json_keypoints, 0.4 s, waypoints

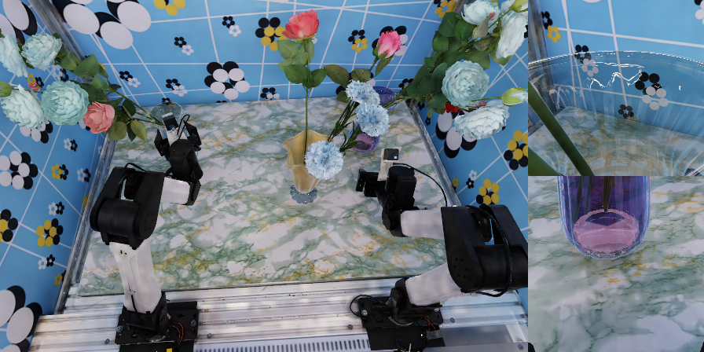R 379 -328 66, 87 -11 -48, -12 -99 1, 92. L 524 286 154, 92 39 -1, 39 -92 -1, 78. Camera -88 29 827, 53 -1 -85, -5 -100 -2
{"right": {"points": [274.2, -314.8, 123.4, 385.8, -272.4, 65.9, 372.0, -383.9, 66.7]}, "left": {"points": [413.3, 239.6, 154.7, 542.8, 241.3, 153.4, 504.8, 331.2, 154.0]}}

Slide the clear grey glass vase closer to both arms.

{"right": {"points": [227.9, -244.2, 113.7, 338.3, -185.8, 69.5, 339.5, -298.2, 67.0]}, "left": {"points": [407.8, 244.1, 155.0, 533.9, 250.7, 154.7, 505.5, 324.2, 155.0]}}
